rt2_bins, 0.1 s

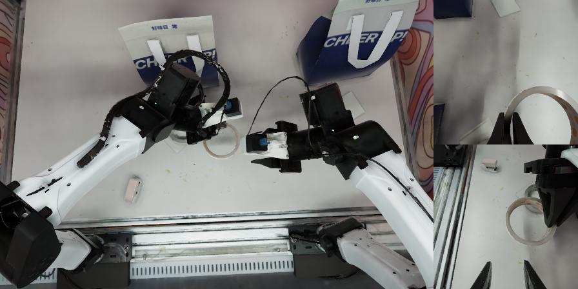R 211 -114 162, 0 70 -71, 100 0 0, 36. L 293 -39 114, 5 -67 -74, -100 -8 1, 11. Camera 128 -26 773, 17 0 -99, -4 -100 -1

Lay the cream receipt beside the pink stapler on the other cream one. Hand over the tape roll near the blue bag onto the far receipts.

0 128 128 128 128 128 128 154 128 128 128 128 128 128 255
